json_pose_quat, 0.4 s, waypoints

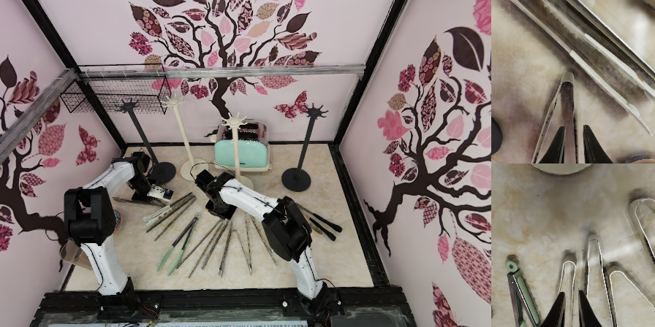R 294 4 85, 11 9 -99, -43 -89 -13, 15. L 384 313 51, 0 0 -100, -98 18 0, 19. Camera -108 -95 883, 64 0 -77, -2 -100 -2
{"right": {"position": [0.294, 0.004, 0.085], "rotation": [0.057, -0.971, 0.226, -0.042], "gripper": 0.015}, "left": {"position": [0.384, 0.313, 0.051], "rotation": [0.001, -0.642, 0.767, 0.000], "gripper": 0.019}}

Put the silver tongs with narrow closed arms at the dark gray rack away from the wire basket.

{"right": {"position": [0.270, 0.002, 0.059], "rotation": [0.004, -0.971, 0.241, -0.004]}, "left": {"position": [0.384, 0.314, 0.050]}}
